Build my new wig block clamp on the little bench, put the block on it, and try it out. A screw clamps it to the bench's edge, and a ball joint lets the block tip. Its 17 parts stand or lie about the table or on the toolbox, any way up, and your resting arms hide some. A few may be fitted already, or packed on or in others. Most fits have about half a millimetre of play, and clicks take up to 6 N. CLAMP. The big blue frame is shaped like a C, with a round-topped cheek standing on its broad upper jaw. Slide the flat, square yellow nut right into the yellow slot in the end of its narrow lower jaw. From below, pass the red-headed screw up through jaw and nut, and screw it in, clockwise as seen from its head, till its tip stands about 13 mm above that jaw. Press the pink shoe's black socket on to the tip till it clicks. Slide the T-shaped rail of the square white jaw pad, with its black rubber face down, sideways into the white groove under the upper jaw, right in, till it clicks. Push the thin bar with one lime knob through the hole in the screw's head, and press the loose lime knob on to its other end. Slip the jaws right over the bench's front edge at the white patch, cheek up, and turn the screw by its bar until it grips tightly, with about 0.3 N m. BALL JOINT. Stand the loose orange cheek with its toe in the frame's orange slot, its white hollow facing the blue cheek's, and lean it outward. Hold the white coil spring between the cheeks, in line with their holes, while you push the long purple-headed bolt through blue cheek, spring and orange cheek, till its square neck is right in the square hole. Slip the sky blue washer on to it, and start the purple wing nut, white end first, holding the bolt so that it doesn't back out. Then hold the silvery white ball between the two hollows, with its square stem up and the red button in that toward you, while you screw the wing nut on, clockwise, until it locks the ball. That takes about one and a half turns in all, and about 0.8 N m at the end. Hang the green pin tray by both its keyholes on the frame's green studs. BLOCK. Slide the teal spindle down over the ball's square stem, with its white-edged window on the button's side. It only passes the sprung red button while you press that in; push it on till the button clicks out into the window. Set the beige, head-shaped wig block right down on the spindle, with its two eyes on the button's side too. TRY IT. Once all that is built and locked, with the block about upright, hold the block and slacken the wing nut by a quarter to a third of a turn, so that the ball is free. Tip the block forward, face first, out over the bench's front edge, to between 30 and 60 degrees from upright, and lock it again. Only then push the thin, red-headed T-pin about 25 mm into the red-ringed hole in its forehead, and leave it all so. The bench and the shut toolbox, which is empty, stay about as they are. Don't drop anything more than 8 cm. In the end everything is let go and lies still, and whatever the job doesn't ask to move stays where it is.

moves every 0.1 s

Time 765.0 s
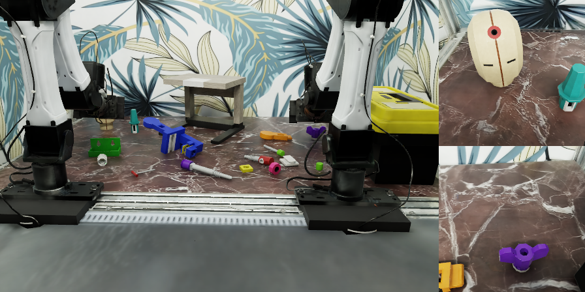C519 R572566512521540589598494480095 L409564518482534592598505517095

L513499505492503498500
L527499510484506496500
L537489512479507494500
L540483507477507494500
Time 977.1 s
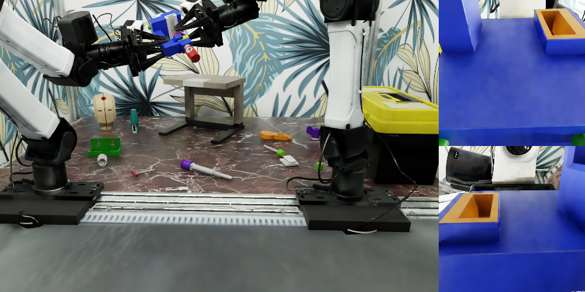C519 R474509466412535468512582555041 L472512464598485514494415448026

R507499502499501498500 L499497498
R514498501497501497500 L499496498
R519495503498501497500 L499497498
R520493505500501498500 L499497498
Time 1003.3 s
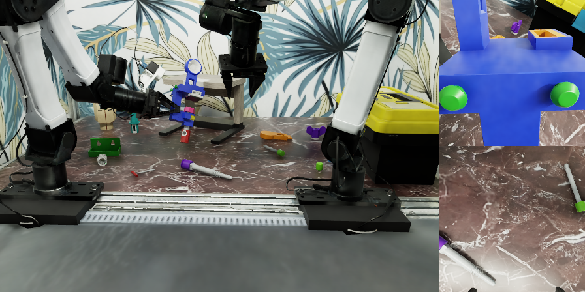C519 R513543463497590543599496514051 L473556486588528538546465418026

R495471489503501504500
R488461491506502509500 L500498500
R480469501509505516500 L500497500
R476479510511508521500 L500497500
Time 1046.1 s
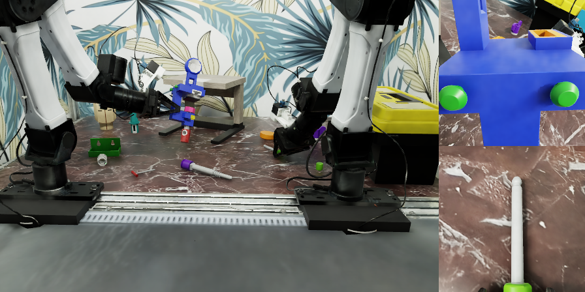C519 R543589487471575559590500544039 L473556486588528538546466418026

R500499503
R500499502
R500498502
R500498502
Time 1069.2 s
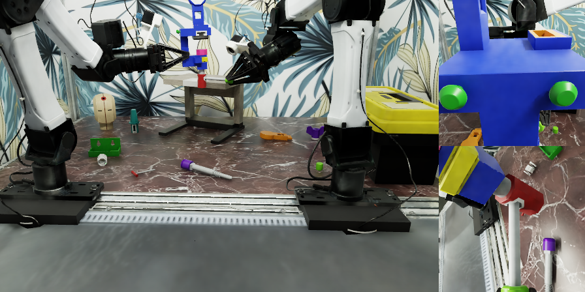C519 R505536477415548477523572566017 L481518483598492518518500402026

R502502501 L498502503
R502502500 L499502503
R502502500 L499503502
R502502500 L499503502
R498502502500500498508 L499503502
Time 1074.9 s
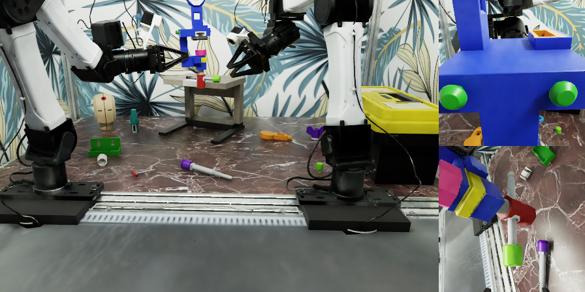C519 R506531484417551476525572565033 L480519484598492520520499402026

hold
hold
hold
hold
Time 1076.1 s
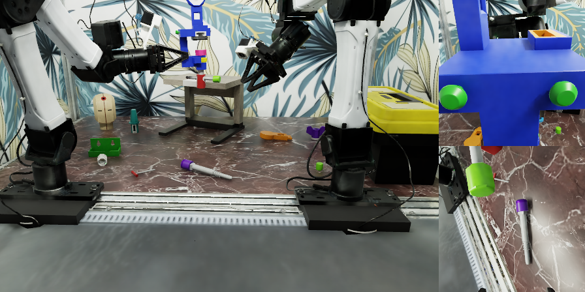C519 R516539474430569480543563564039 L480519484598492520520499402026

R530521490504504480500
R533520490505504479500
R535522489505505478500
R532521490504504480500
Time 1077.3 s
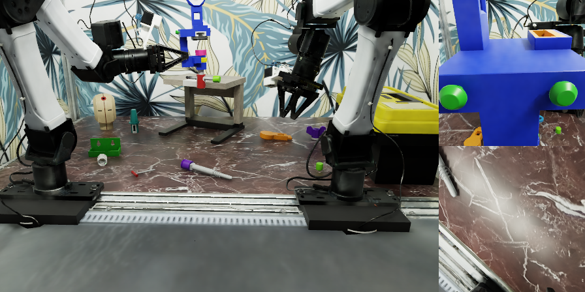C519 R543556458472596492576527559039 L480519484598492520520499402026

R535516492505506480500
R537515494506506479500
R540518496506507478500
R541524505507507479500
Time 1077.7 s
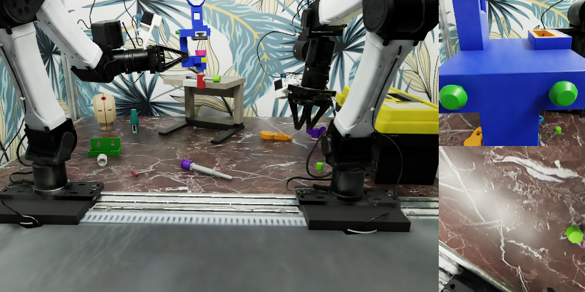C519 R550561454485599496582514556039 L480519484598492520520499402026

R538524516508506482500
R530518522508504486500
R523517524506501490500
R519517521504499492500
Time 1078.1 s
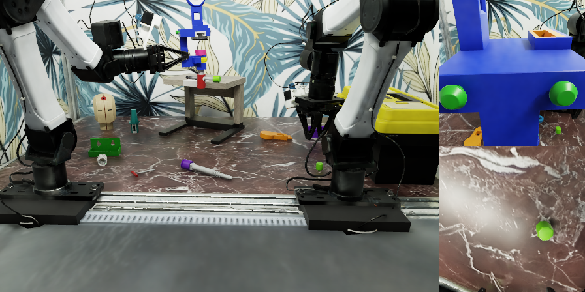C519 R559568457496600501587503550039 L480519484598492520520499402026

R517517518502498494500
R514514514501498494500
R513511513501497495500
R512510510501497495500
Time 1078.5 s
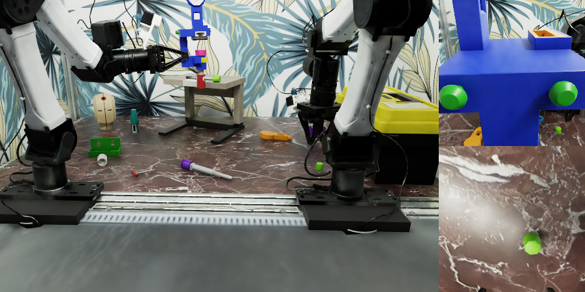C519 R561572459497600501587502550039 L480519484598492520520499402026

R512510508500498495500
R512510507499498495500
R512510507499498495500
R512510506499498495500
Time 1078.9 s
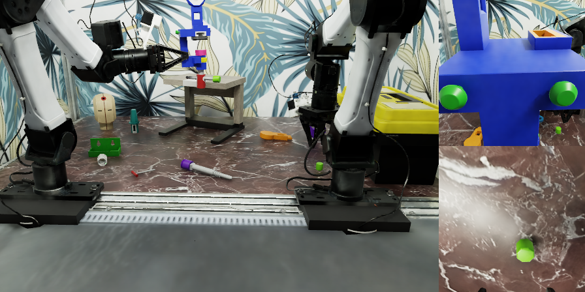C519 R562575461497600501587502550039 L480519484598492520520499402026

R510507505500497495500
R508505504500497495500
R508503503500498495500
R508503502499498495500
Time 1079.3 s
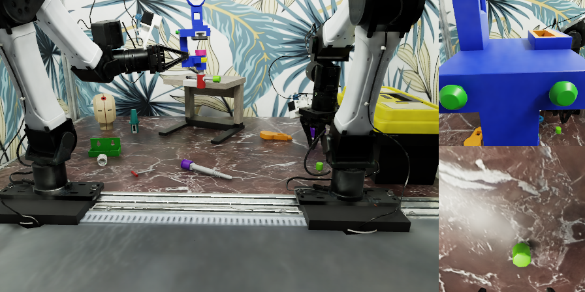C519 R563576462497600501587502550039 L480519484598492520520499402026

R508503501499498495500
R508503501499498495500
R507502501499499496500
R505501501500499497500
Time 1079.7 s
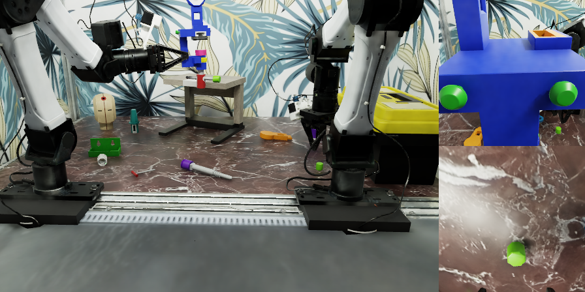C519 R564576462500600500586500551039 L480519484598492520520499402026

R503500501
hold
hold
hold
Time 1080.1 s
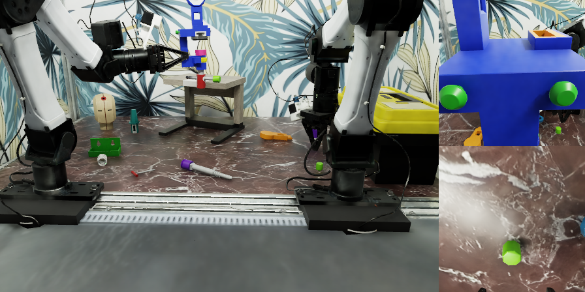C519 R565576462502600500586498552039 L480519484598492520520499402026

hold
R499511504502500501500
R499520507503500501500
R499526508504499501500
R498524510504499501500
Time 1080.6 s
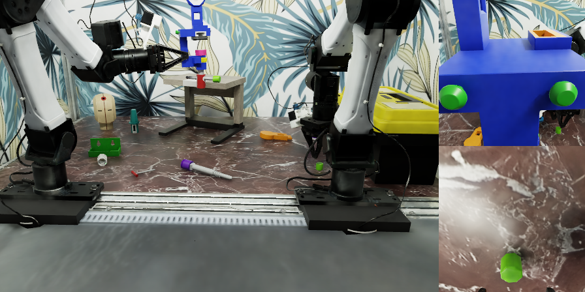C519 R565582462502600501585498552039 L480519484598492520520499402026

R498515511505499501500
R498511508504500501500
R498509503502500501500
R498510498499500501500
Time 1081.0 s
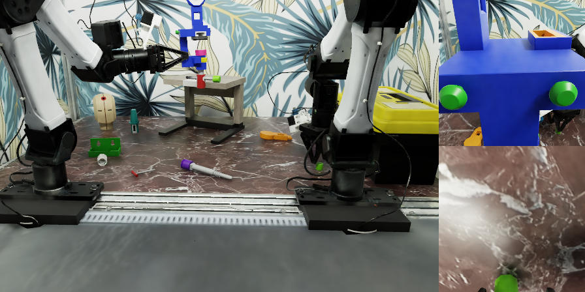C519 R565586463502600503585497552039 L480519484598492520520499402026

R498510496
R498510495498500501500
R498507497
R498506497498500501500
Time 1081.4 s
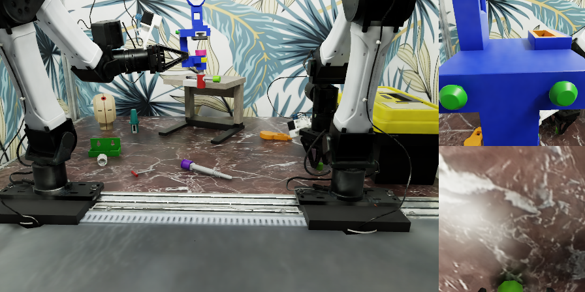C519 R565588462502600502585497552039 L480519484598492520520499402026

R498507497
R498506497
R498504497
R498502499
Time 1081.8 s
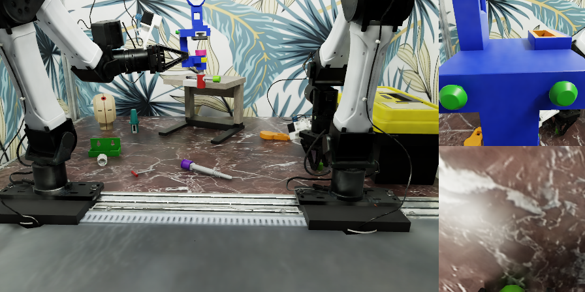C519 R565590462502600501585498552039 L480519484598492520520499402026

R498502499
R498502498
R498502498
R498502498
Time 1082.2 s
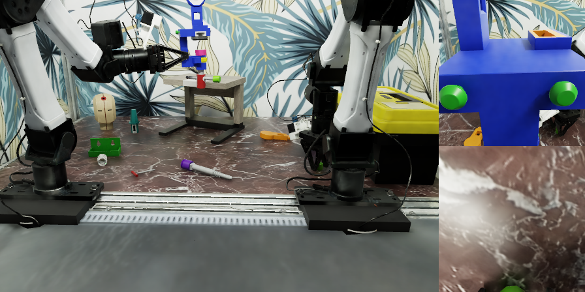C519 R565590462502600501585498552039 L480519484598492520520499402026

R498501499
hold
hold
R499500500500500501461
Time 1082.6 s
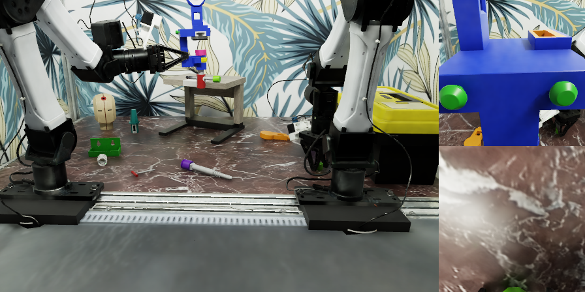C519 R565590462501600500585499552028 L480519484598492520520499402026

R499500500500500501461
R500500500500500500484
R500500500500500500485
R500500500500500500485
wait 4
L492503510499492500490
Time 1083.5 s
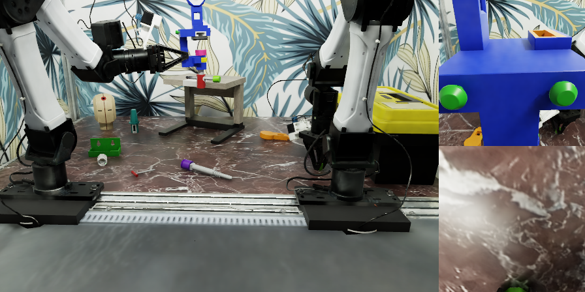C519 R565590462501600500585499552016 L480519484598492520520499402026

L484506520499483499490
L477511526498477499490
L471515528498473499490
L468517524498473499490
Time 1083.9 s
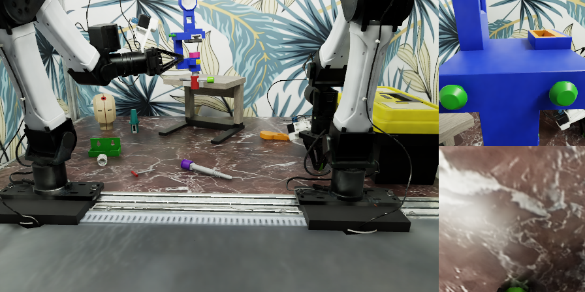C519 R565590462501600500585499552016 L475522492591492540540497408026

L466515522499474499490
L464513519500474499490
L463510517501474499490
L462509516503474500490
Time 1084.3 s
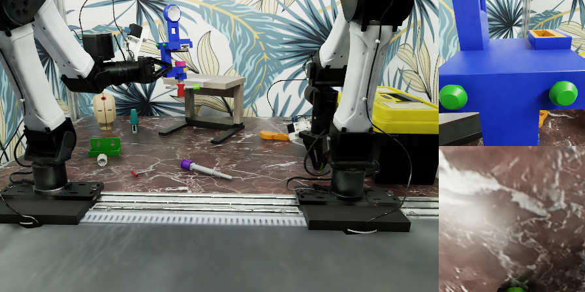C519 R565590462501600500585499552016 L465528500578496563562493422026

L461507515503475500490
L462506521504475500490
L463504525504475500490
L465504529504475500490
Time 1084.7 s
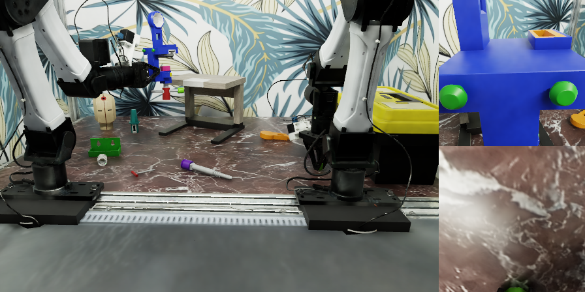C519 R565590462501600500585499552016 L454532508559498581580494441026

L466507531503475501490
L465507531503475501490
L464501530505475501490
L463494529507475501490
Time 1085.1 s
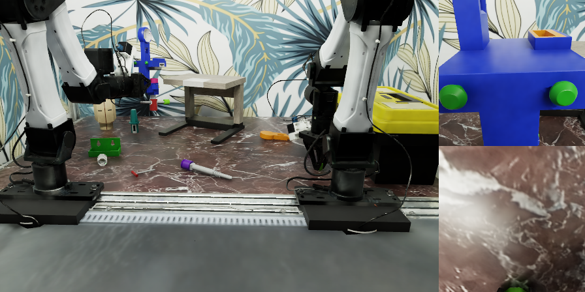C519 R565590461501600500585499552016 L444542517537507593593495463026

L462490528509475501490
L463491525509476502490
L465495523508478502490
R499491494497499500490 L475491514508485501490
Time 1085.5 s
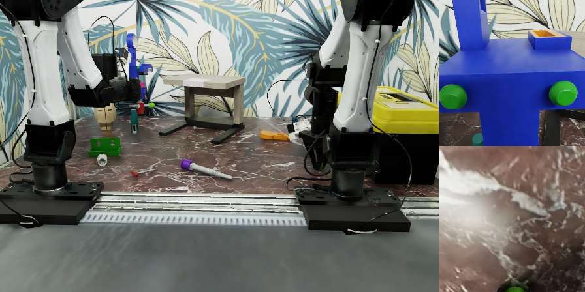C519 R565590461501600500585499552016 L433547525514509599599499486026

R497482489494498500490 L486485507508491500490
R490475490493495500490 L494479502509496499490
R484470497495492500490 L499477501510499498490
R472476499495487499490 L500478501509501498490
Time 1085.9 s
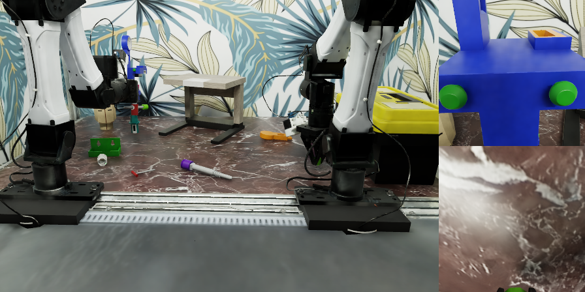C519 R561585460501600495582502558016 L430547526507509599600501493026

R465484497494484499490 L502479500509502498490
R461491493491484498490 L503482500508502499490
R461494491490486497490 L502485500506501499490
R462493501493496496490 L501490500504501499490
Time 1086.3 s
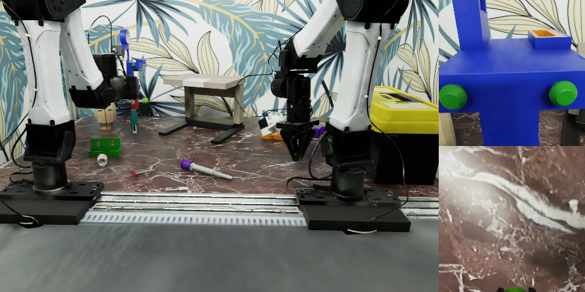C519 R548583459504599488568506573016 L430543526507503600600500493026

R463490511497504496490 L502495500
R470489516500509497490 L502499499
R470489518501514498490
R469490518502516498490
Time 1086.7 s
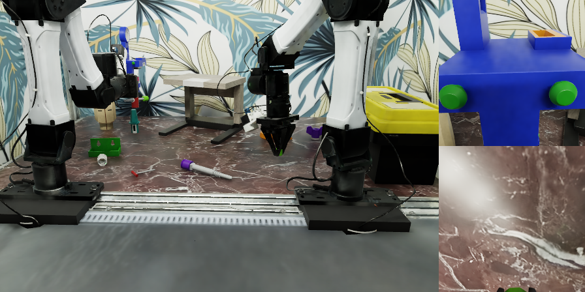C519 R539582464506599488570504571016 L430542526507501600600500493026

R464490520502518498490
R461491519503519498490
R460492518503519498490
R461492516503520498490
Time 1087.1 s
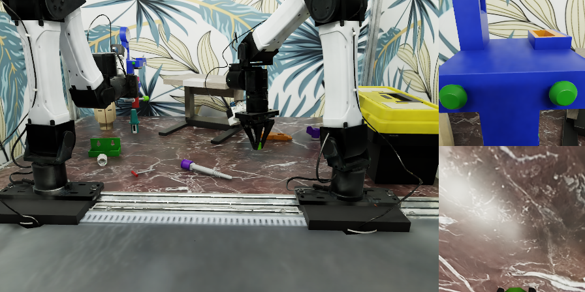C519 R524580472505600492581501559016 L431542526508501600600500492026

R460494514502520498490
R460495512502520498490
R459496510502520498490
R458497507502520499490
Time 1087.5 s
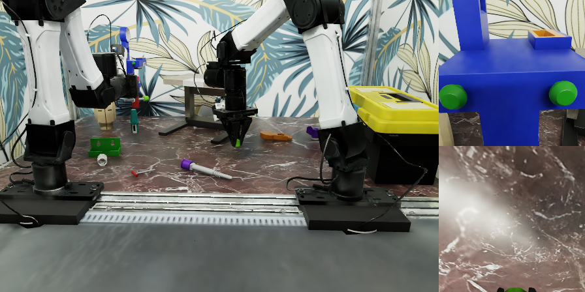C519 R510580477504600494589500545016 L431542526508501600600500492026

R458497505502520499490
R458498503502520499490
R457500501502520499490
R457501499502519499490
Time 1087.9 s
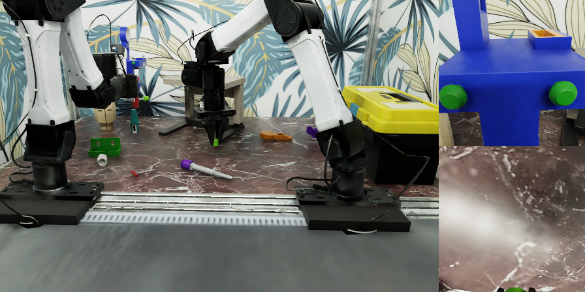C519 R496580478502600496595499530016 L431542526508501600600500492026

R460501497502518500490
R472500498502515499490
R478500497501514499490
R481500498501512499490
